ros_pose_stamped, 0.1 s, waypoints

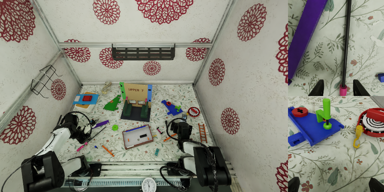R 287 -337 46, 82 -21 -54, -25 -97 0, 93. L 195 330 52, 23 -13 -97, -63 -77 -5, 40. Camera -130 -64 879, 64 0 -77, -1 -100 0
right_pose: {position: {x: 0.2870, y: -0.3373, z: 0.0463}, orientation: {x: 0.870, y: -0.109, z: 0.477, w: 0.062}}
right_gripper: {position: 0.0934}
left_pose: {position: {x: 0.1948, y: 0.3301, z: 0.0517}, orientation: {x: 0.932, y: -0.338, z: 0.130, w: 0.021}}
left_gripper: {position: 0.0398}

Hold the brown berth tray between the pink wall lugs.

right_pose: {position: {x: 0.2871, y: -0.3373, z: 0.0464}, orientation: {x: 0.870, y: -0.109, z: 0.477, w: 0.062}}
left_pose: {position: {x: 0.1759, y: 0.3335, z: 0.0515}, orientation: {x: 0.901, y: -0.348, z: 0.244, w: 0.088}}
left_gripper: {position: 0.0402}
